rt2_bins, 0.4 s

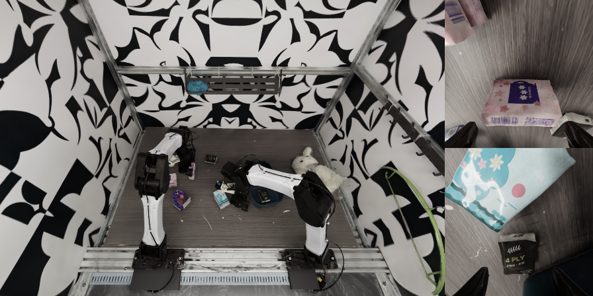R 238 -28 63, 0 0 -100, 95 -30 0, 62. L 410 214 64, -3 -20 -98, 100 -3 -3, 86. Camera -124 64 897, 62 -1 -78, 0 -100 1

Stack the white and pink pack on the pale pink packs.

0 128 128 127 127 129 128 75 132 127 118 128 123 128 0
